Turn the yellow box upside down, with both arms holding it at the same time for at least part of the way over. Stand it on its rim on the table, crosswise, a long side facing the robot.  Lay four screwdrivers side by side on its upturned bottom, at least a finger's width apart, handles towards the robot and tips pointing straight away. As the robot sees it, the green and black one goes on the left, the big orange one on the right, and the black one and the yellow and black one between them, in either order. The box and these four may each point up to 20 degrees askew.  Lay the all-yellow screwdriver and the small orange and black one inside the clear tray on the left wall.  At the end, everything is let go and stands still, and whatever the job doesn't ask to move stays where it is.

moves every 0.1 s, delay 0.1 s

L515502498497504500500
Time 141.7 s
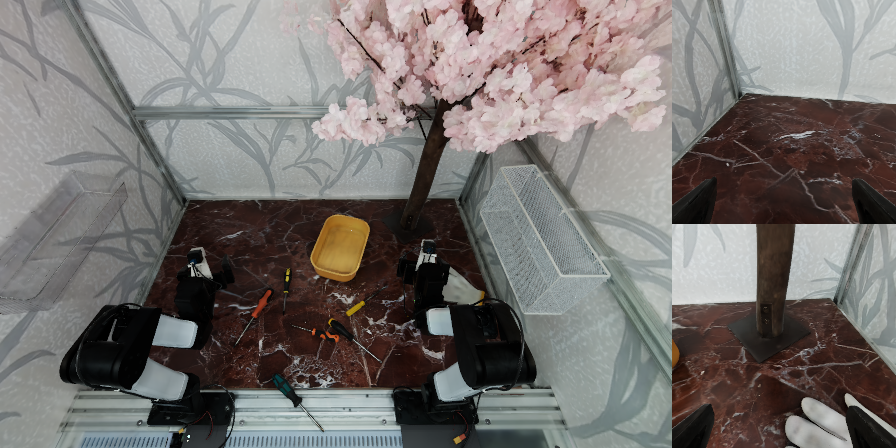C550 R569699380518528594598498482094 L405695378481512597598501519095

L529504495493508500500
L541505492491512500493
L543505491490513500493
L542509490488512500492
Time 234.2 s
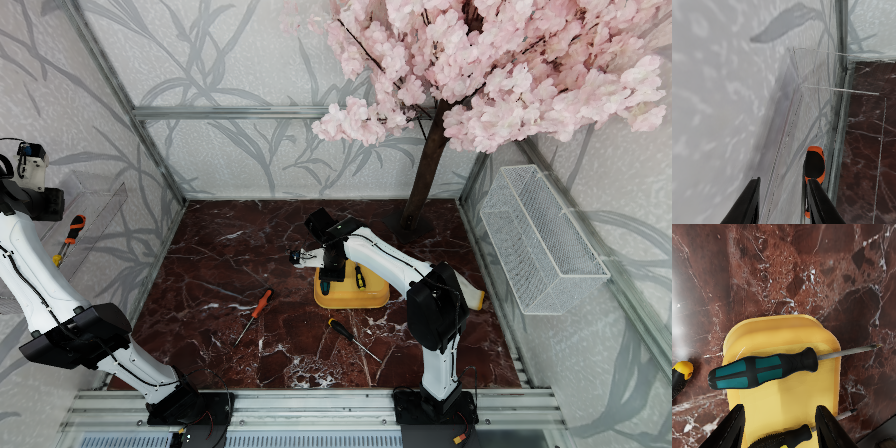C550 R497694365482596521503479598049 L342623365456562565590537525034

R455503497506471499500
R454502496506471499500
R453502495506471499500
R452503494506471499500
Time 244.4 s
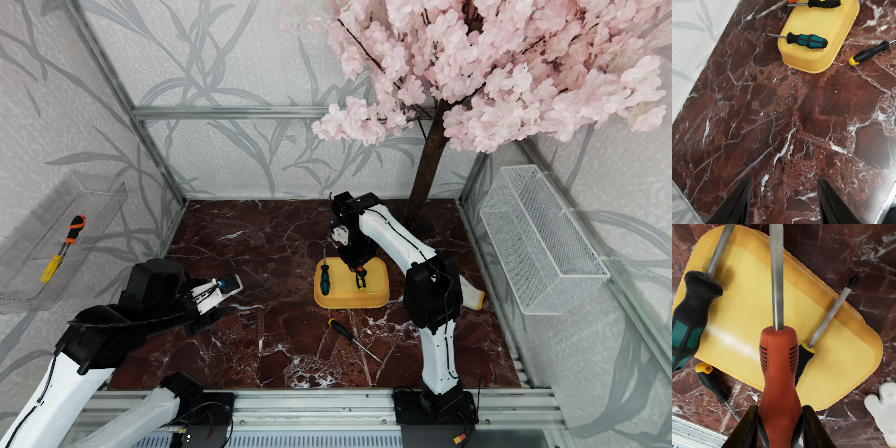C550 R521693366499600501586501551030 L440664325544572554544536417047

R529496495502528501490 L515512486503507499500
R529497495502528501490 L507505495503502499500
R528499496502529501490 L502498501504499498500
R523503496503525501490 L498494504504496498500
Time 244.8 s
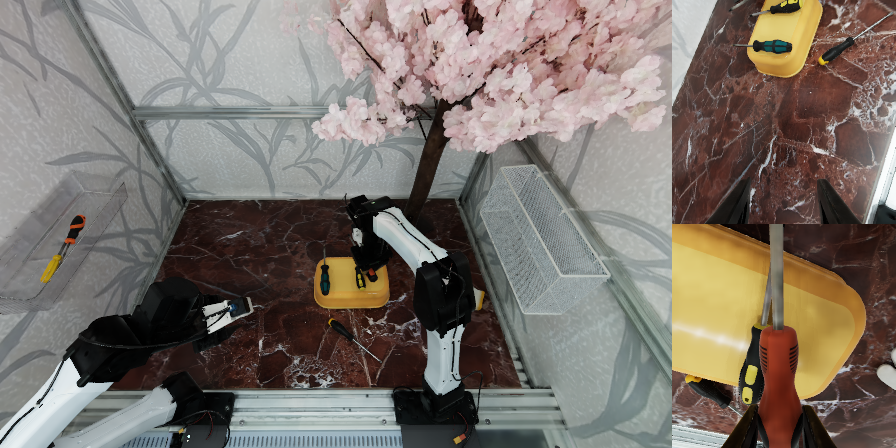C550 R530696363501600498597500525030 L444669321548572549535536413047

R517505497503520501490 L498494504503497498500
R512505498504515501490 L498495503503497498500
R506499501504510501490 L498495503502497498500
R504498502505506501490 L499495502502498498500
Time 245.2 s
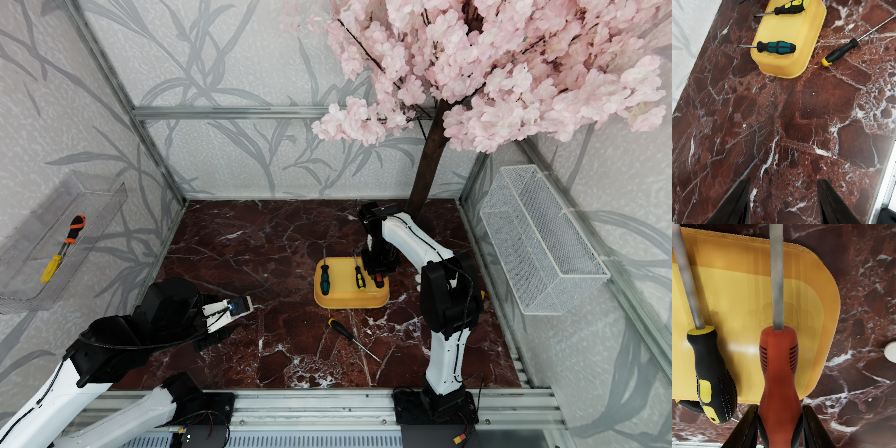C550 R534701362501600496600499508030 L444668322548571551537537415047

R502497502505503502490 L499497502
R502499500504502501490 L500498501
R502499500504501501490
R502496501504501501490
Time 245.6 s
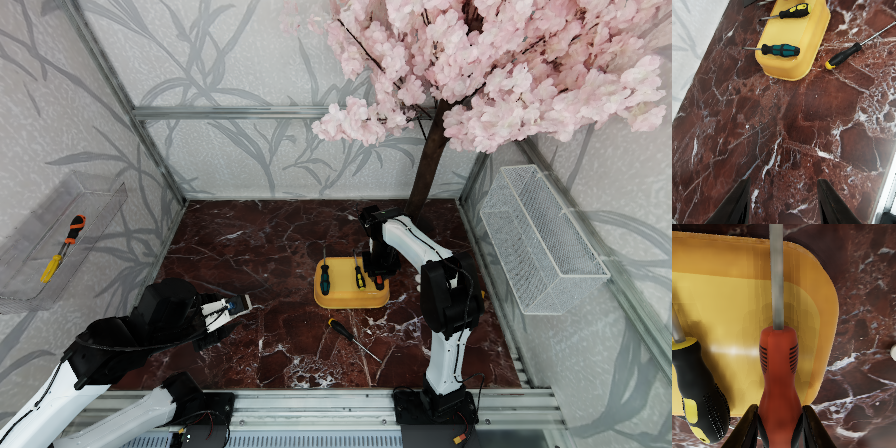C550 R535704362501600497600499504030 L444667322548570553538538416047

R502497501504501501490
R502499501504500501490
R502499501504500501490
R502498501503500501490
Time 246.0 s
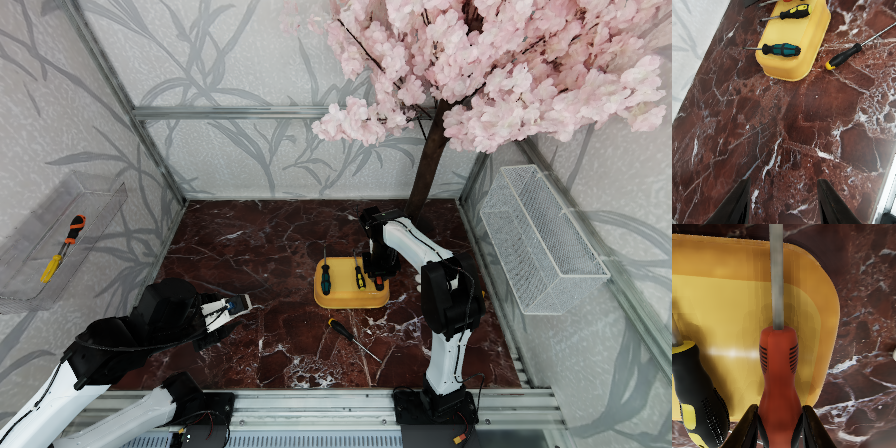C550 R535705362501600499600499504030 L444667322548570553538538416047

R502498500
R502498499
R502498500
R502498500
R502498500
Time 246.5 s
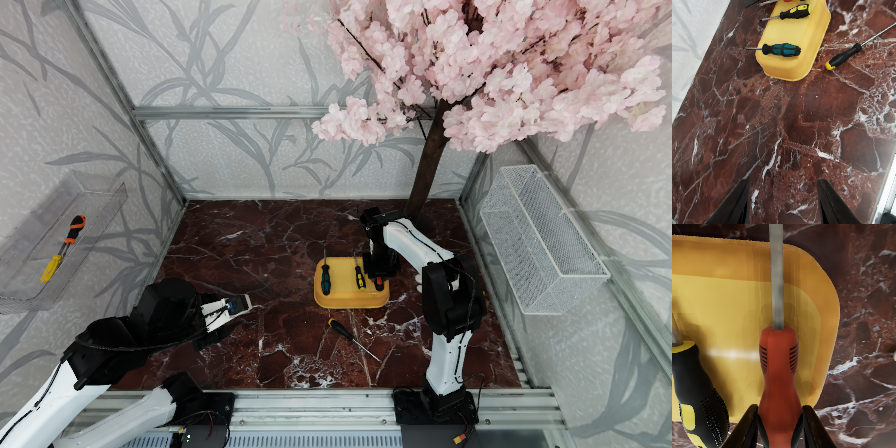C550 R535705362500600499600500504030 L444667322548570553538538416047

R502498500
R502497500
R501497500
R501497500
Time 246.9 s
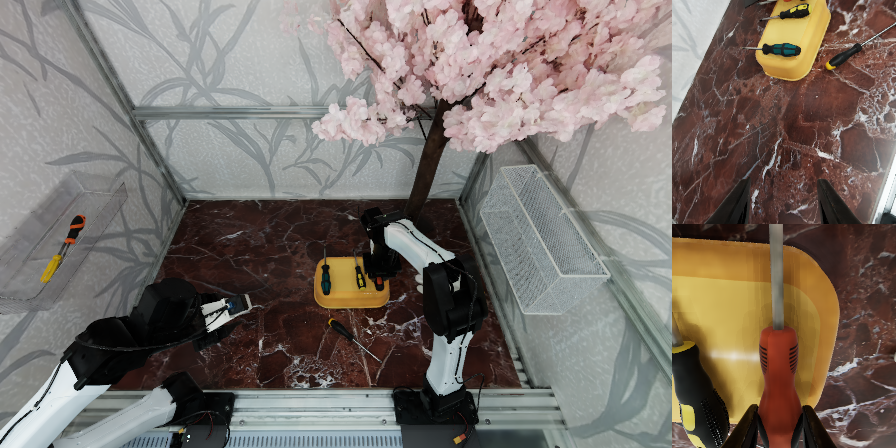C550 R535705362500600500600500504030 L444667322548570553538538416047

R501497500
R500497500
R500498500500500500514
R500498499500500500511
R500498500500500500509
hold
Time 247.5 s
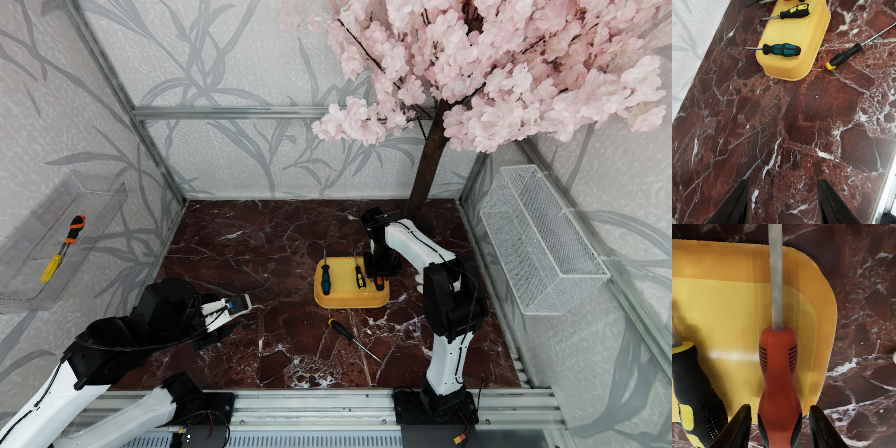C550 R535704362500600501600500504040 L444667322548570553538538416047

hold
hold
R505485499501502500500 L509506502499504503500
R511471499503504501500 L518512504497508507500
R513465500505504501500 L522516505496510508500
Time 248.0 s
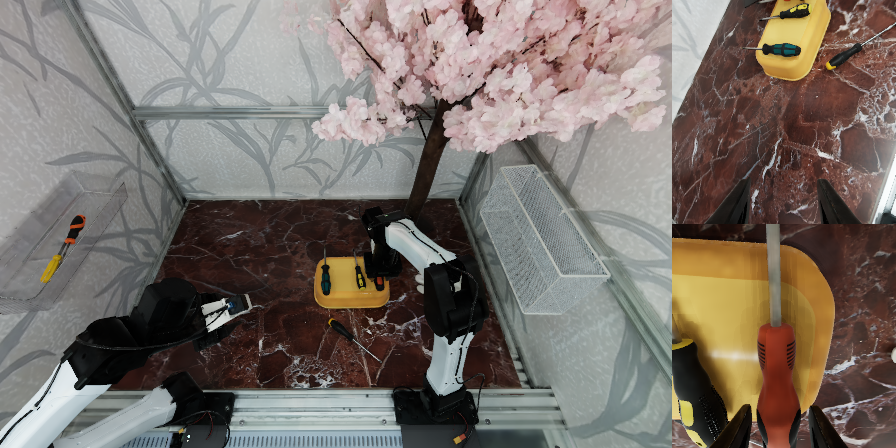C550 R536702362500600501600500502040 L445668322548571552537537415047

R523470501509508502504 L529520506495513510500
R532482498511511503500 L533520507496515510500
R541495496512514503506 L538522506496518511500
R543501499514515503500 L540522507496519511500
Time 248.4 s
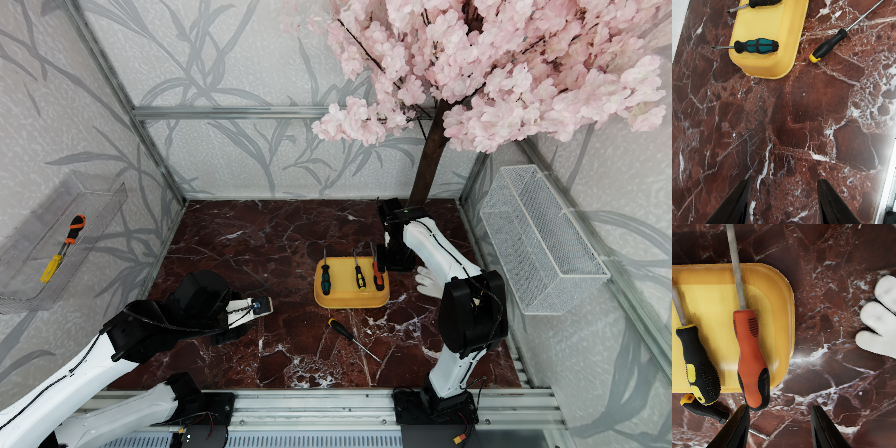C550 R546693360498599511600503492044 L453677325543581539520534408047

R541502505516515503505 L541519507497520510500
R539502509518515502500 L543514506497521508500
R533501511517512501500 L545512506497521506500
R526501511515510501500 L545514505495522506500
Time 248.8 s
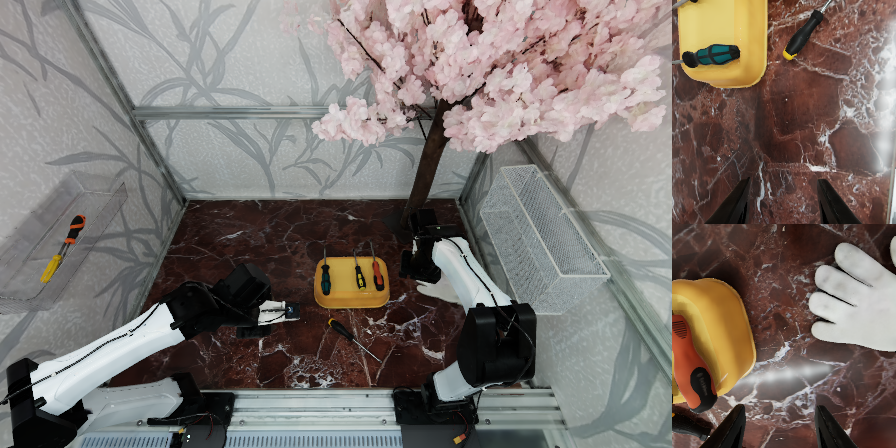C550 R560694357500597525597507475049 L464686328537589526499529404047

R514500513511505501500 L544517504494522507500
R505501512507502501500 L544517503494523507500
R499502511505500500500 L543518502493523507500
R498503508503500500500 L542519501493523507500
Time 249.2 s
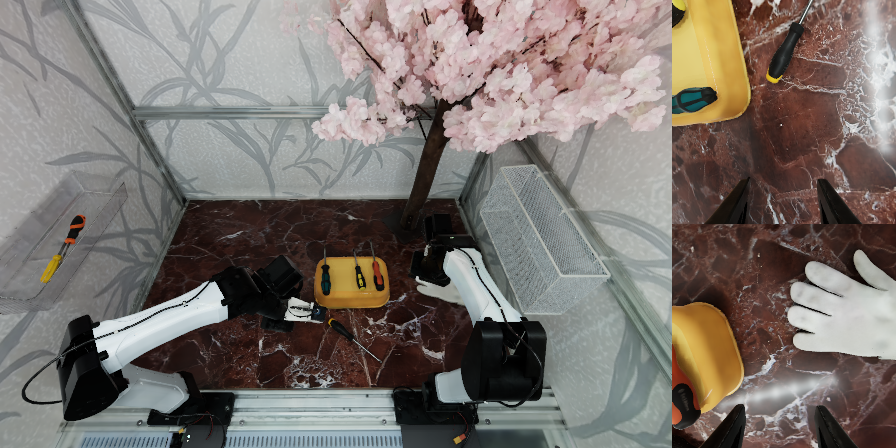C550 R564693359501595532595509471049 L477693331531594514478521405047

R498504507 L541520500492523507500
R499503506 L540522498491523508500
R499503505 L535522495490522509500
R499503503 L529520493490520509500
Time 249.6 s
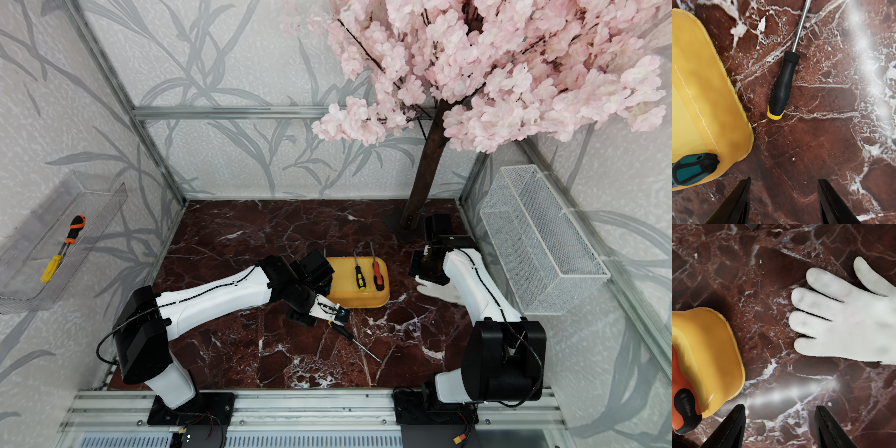C550 R564694360501594534595509471049 L491700335526596504459515410047

R499503502 L521517490490517508500
R499503501 L516514489491515507500
R499503500 L512512487491513507500
R499503499 L509511487491511506500
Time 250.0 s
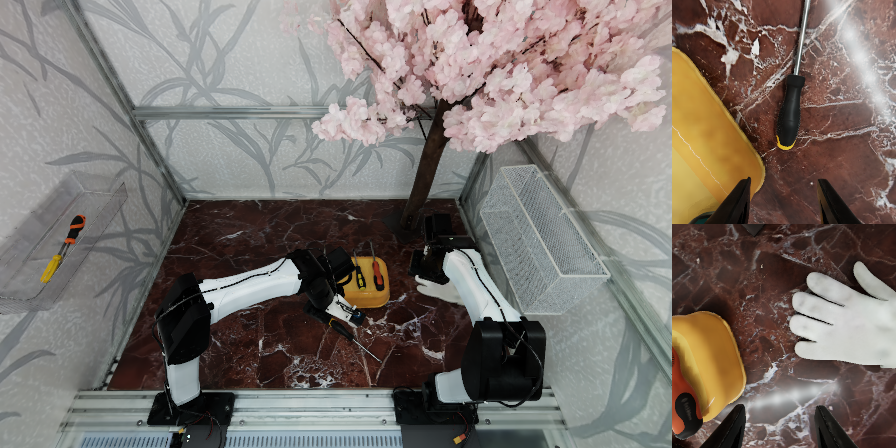C550 R564694360501594535595510471049 L498705337521598497447509415047

R499502499 L506510486492509506500
L504509486492508506500
L504509486492508505500
L505509487492507505500
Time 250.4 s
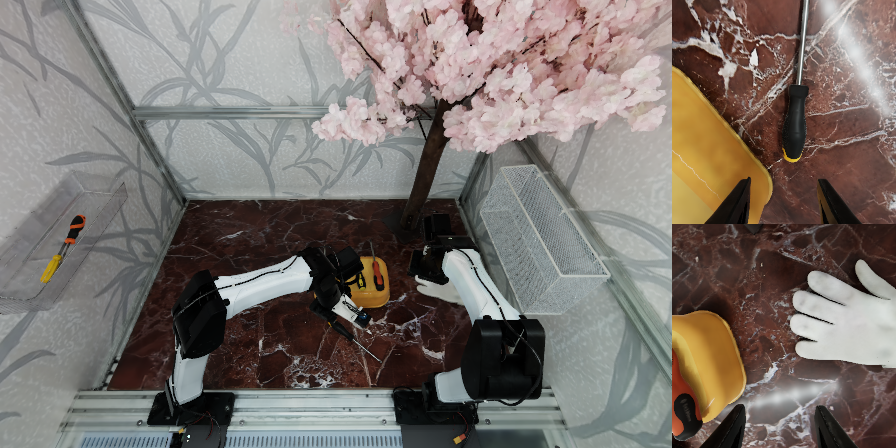C550 R564694360501594534595510471049 L501706338519598494442506418047

L504509486492507505500
L503508486493506505500
L501507485493505504500
L499505485493504504500
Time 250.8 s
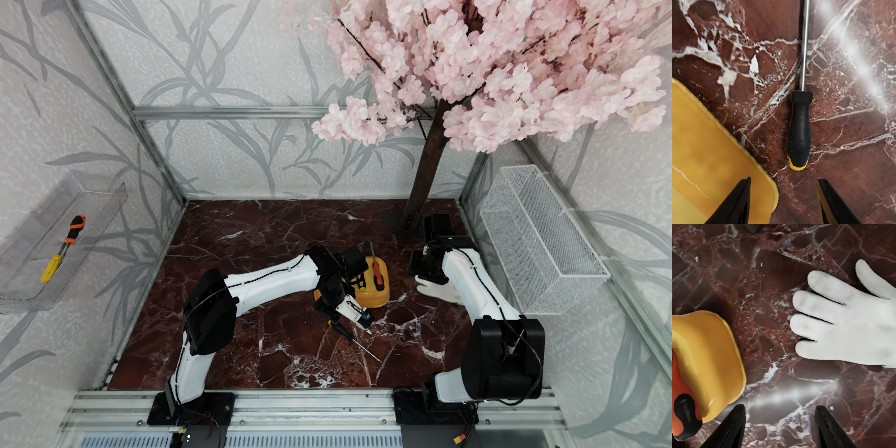C550 R564694360501594534595510471049 L503708338517598492440504420047

L498505486494504504500
L499504486494504504500
L498505486494503504500
L499505487494503503500
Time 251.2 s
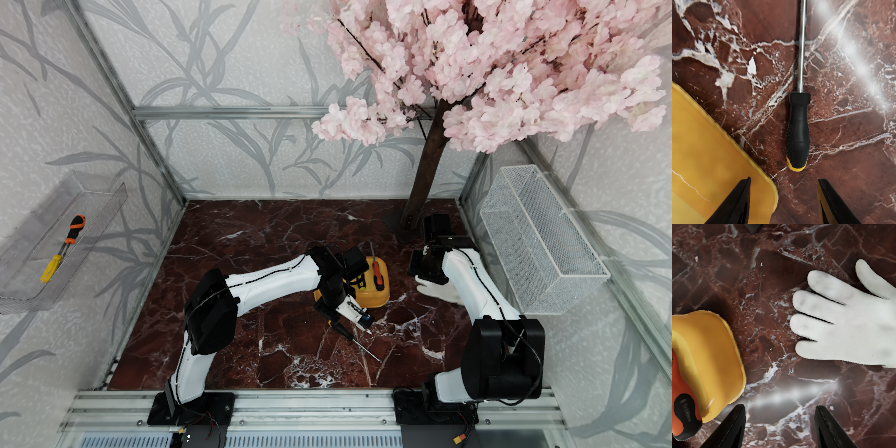C550 R564694360501594534595510471049 L503708337517598491439503421047

L498505488495502503500
L498502492496502502500
L499500496
hold
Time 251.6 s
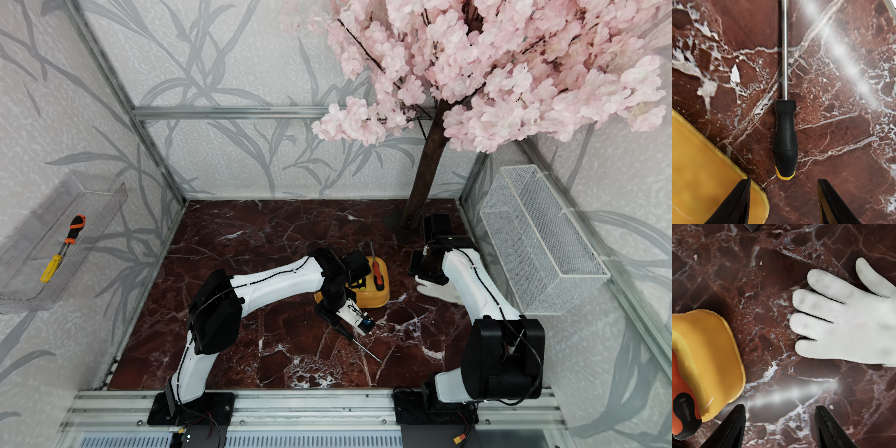C550 R564694360501594534595509471049 L502709334514598486437498422047

hold
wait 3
L500513501
L500523501
L499529501500499500500
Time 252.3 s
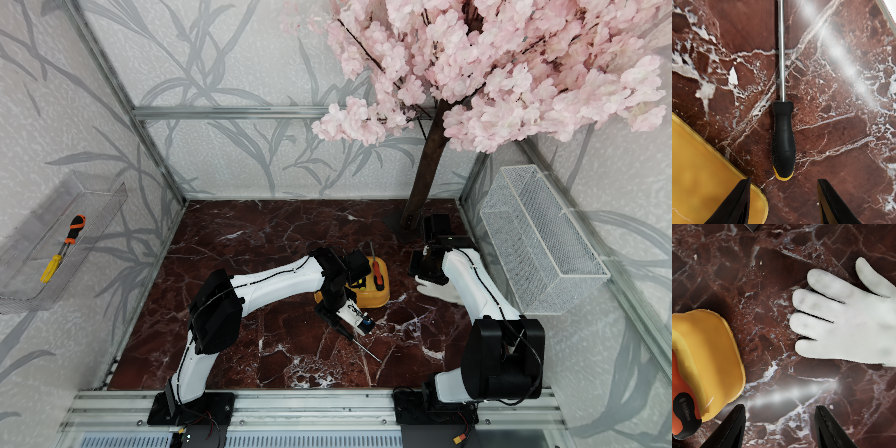C550 R564694360501594534595509471049 L502710334514598485437497423047

L499530501
L501525503
L502520504
L501517503
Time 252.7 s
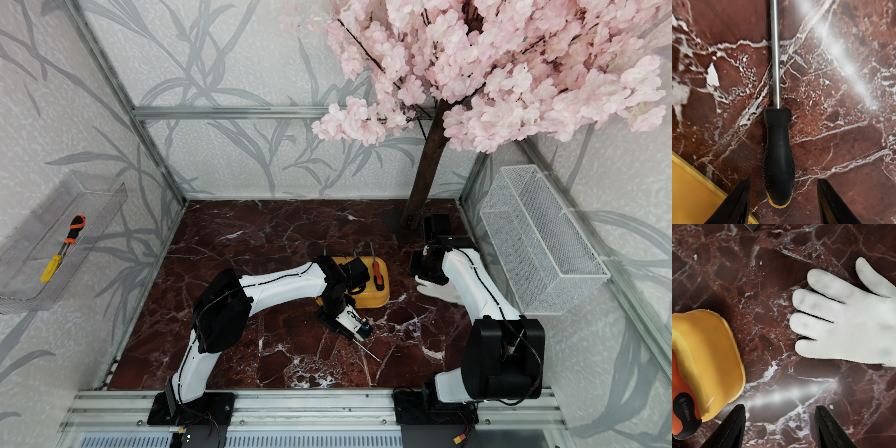C550 R564694360501594534595509471049 L502718334513598485437496423047

L500515502
L500512502
L500512502
L499512502
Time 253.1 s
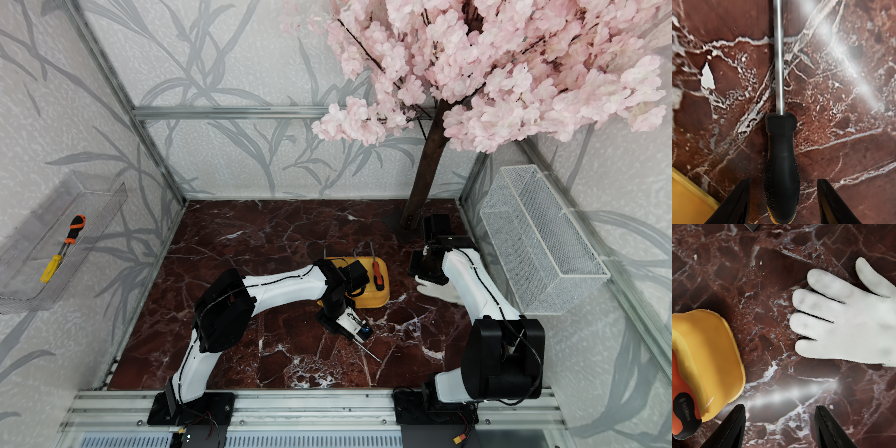C550 R564694360501594534595509471049 L502721334514598485437497423047

L498514501501498500500
L497513501
L498510501
L498507502
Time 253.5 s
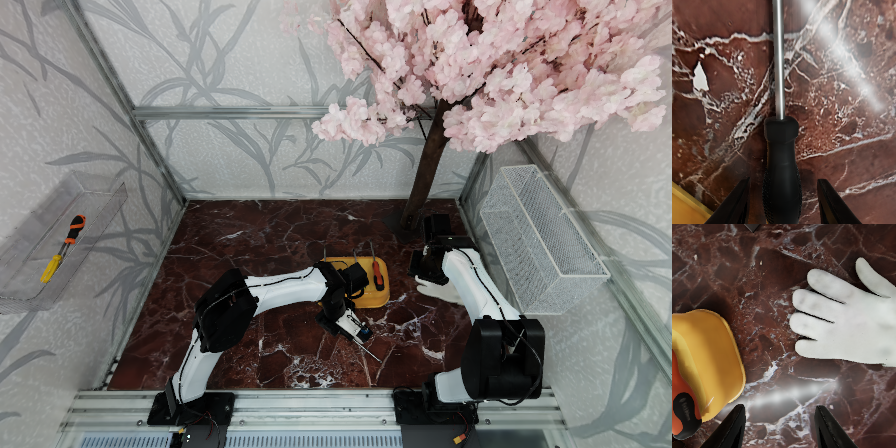C550 R564694360501594534595509471049 L502723334514598485437497423047

L498506502
L497506502
L497506501
L497504501
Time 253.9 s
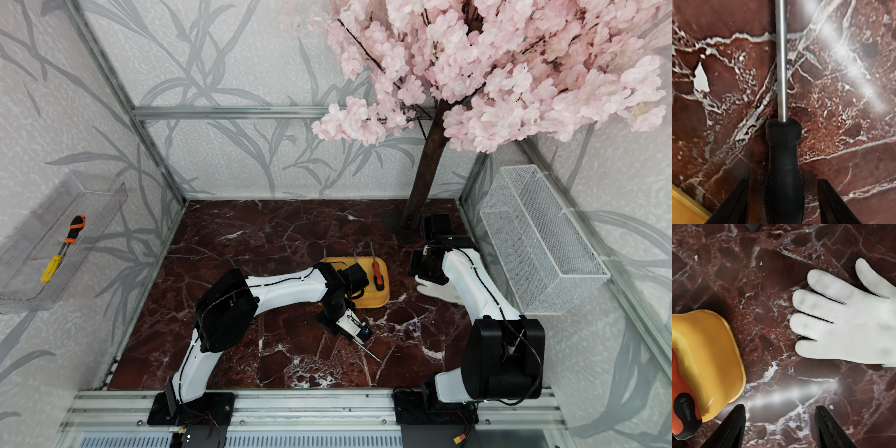C550 R564694360501594534595509471049 L502724334514598486437498423047

L499503501
L499501502
hold
hold
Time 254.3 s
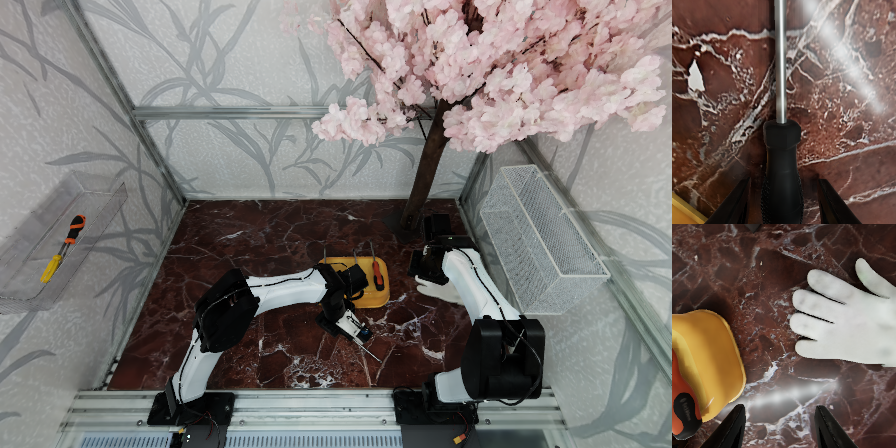C550 R564694360501594534595509471049 L502725334514598486438498422047

hold
L499500500500500500460
L499500500500500500460
L500500500500500500471
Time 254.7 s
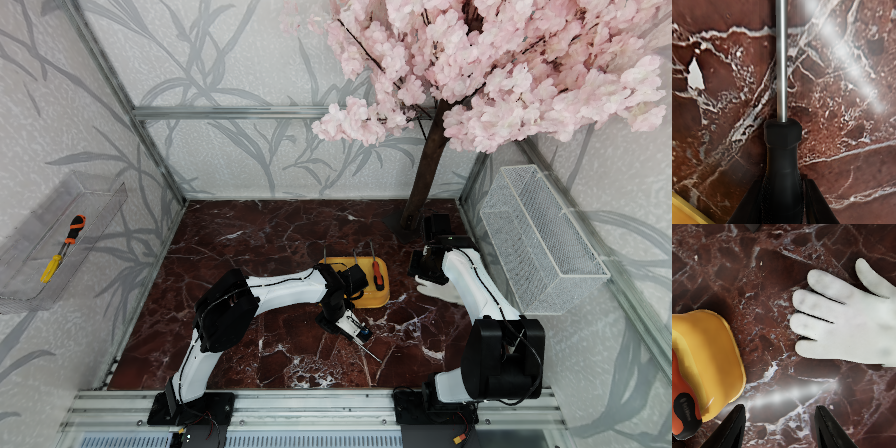C550 R564694360501594534595509471049 L502725334514598486438498422024

L500500499499500500476
L500500499499500500476
L500500499499500500476
L501475499
L501450500
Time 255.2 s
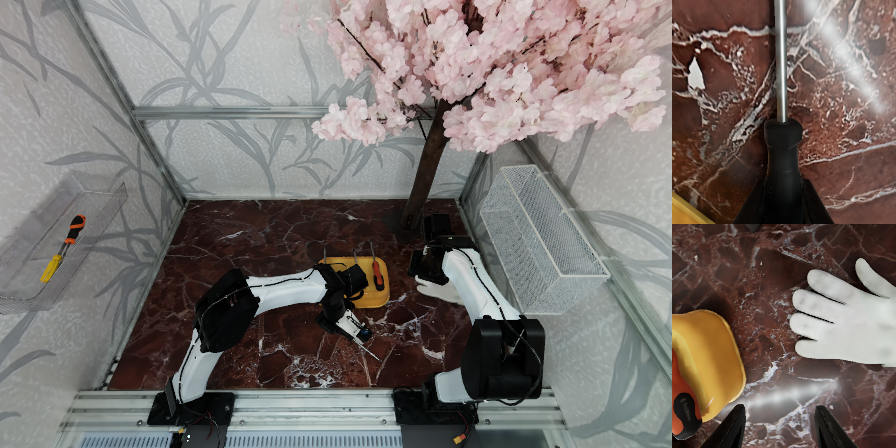C550 R564694360501594534595509471049 L502725334514598486438498422024

L502427501500499500490
L502414501501497499490
L497425501500490500490
L491440501499484502490
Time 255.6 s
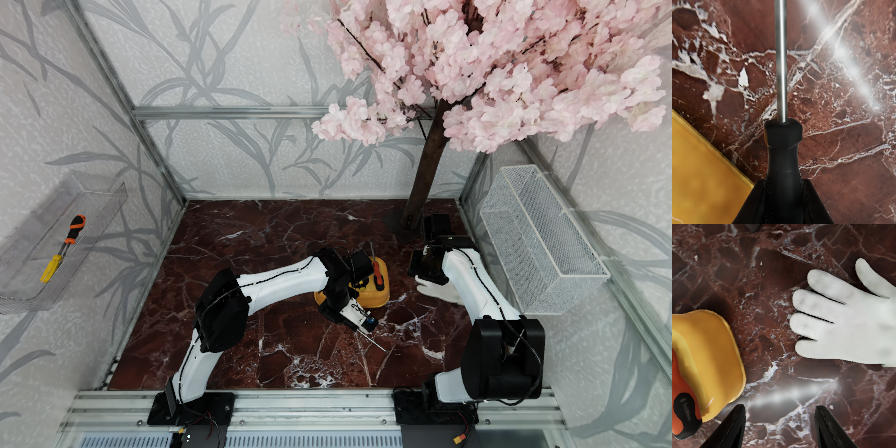C550 R564694360501594534595509471049 L505706336515598487440498420024

L489461503499478503490
L491474506499474502490
L494482511500471501490
L497484515501470500490
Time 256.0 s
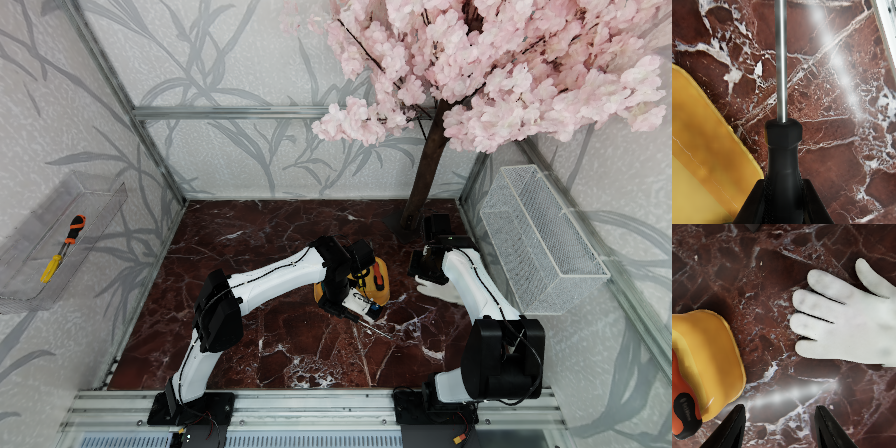C550 R564694360501594534595509471049 L503700336513598487459493409024

L500484518502469499490
L502485518503470498490
L503488518502470498490
L503490518502469498490
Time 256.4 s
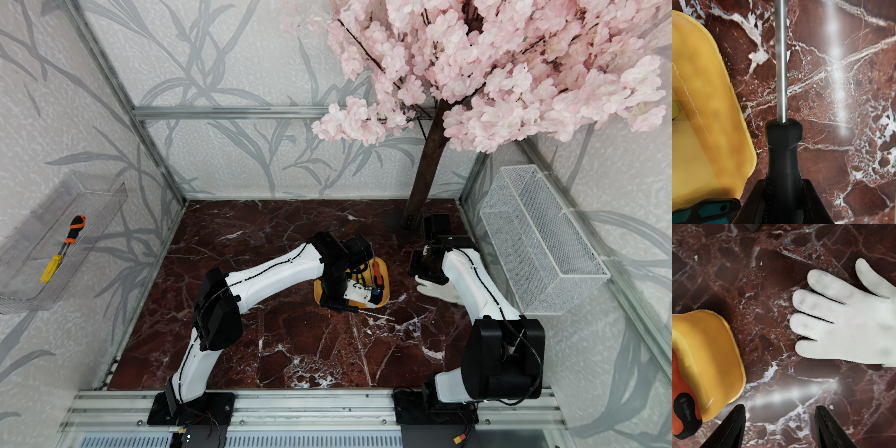C550 R564694360501594534595509471049 L502699339514599491486493401024

L504490520502469498490
L505492520502469498490
L505493520502469498490
L504494520502469498490
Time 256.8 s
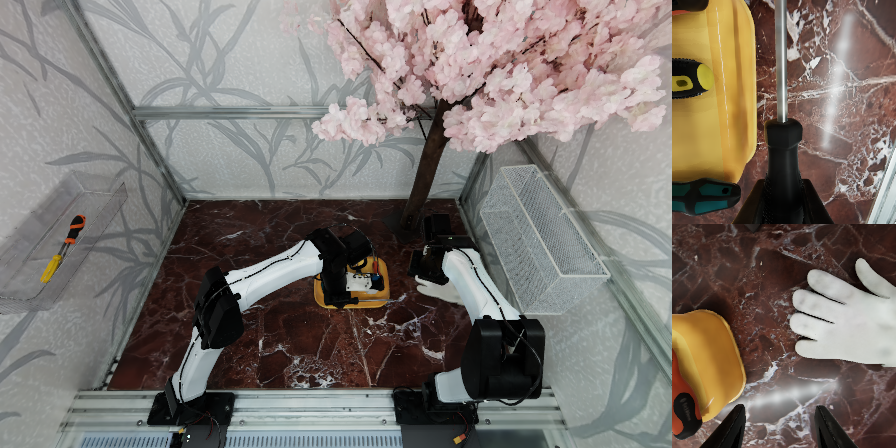C550 R564694360501594534595509471049 L502698342515599495515493401024

L504493521503469497490
L505492522503469497490
L506492523503469496490
L506492523503469496490
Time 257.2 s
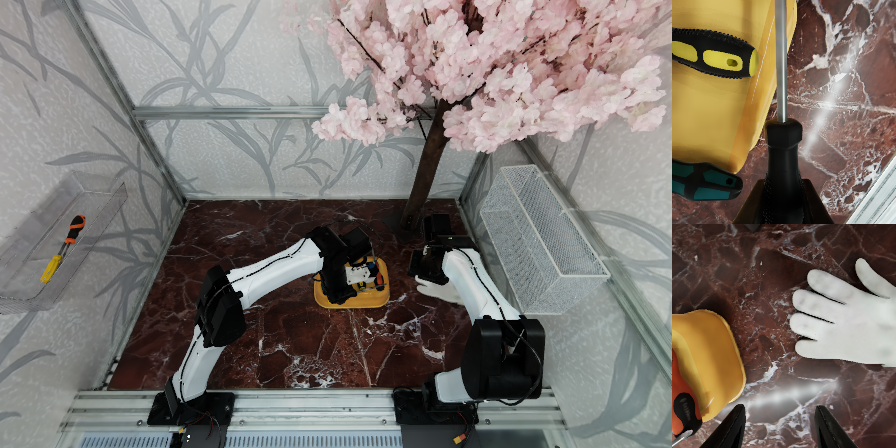C550 R564694360501594534595509471049 L503699344515599498539493408024

L505493522503469496490
L506492523504469496490
L506492523504469495490
L506492524504469495490
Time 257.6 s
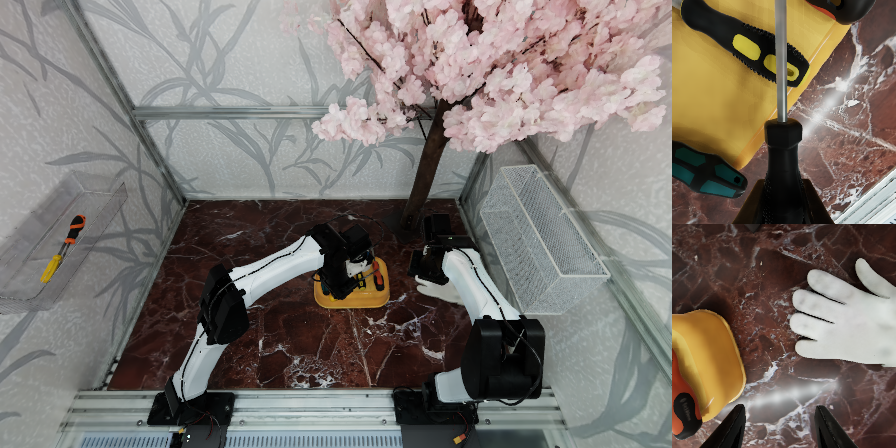C550 R564694360501594534595509471049 L504699348515599503566492425024

L505492524504469495490
L506492525504469495490
L506492524504469494490
L505492524504469494490
